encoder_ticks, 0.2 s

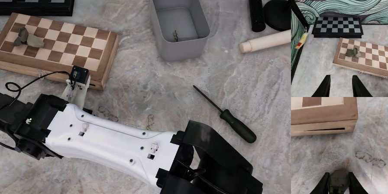R joints 65 146 123 -56 33 79, 308 137 31, 57 -7 -82, -28 -96 -11, 31. L joints 7 72 53 -17 7 5, 383 330 211, 81 -3 -59, -3 -100 0, 36. Camera 56 2 630, 44 -3 -90, -2 -100 2
2787,3706,3452,1408,2420,2952,31,2129,2870,2648,1852,2128,2103,36

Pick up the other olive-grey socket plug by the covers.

2787,3685,3451,1390,2419,2953,23,2129,2870,2648,1852,2128,2103,36
